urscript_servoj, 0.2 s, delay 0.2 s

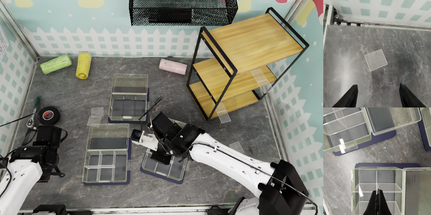R joints 48 93 67 -43 -9 -22, 223 -14 107, 12 36 -92, 95 -30 0, 1. L joints 0 65 37 -54 -35 -90, 175 403 84, 8 58 -81, 99 3 12, 63. Camera -5 -3 863, 47 -5 -88, -2 -100 4
servoj([0.8391, 1.6301, 1.1708, -0.7467, -0.1595, -0.3903]) # right
rq_move(253) # right
servoj([-0.0075, 1.1431, 0.6437, -0.9490, -0.6094, -1.5768]) # left
rq_move(82) # left

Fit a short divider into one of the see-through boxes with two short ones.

servoj([0.8391, 1.6301, 1.1709, -0.7467, -0.1595, -0.3878]) # right
rq_move(255) # right
servoj([0.2971, 1.3666, 0.8305, -0.9912, -0.4519, -1.5618]) # left
rq_move(81) # left
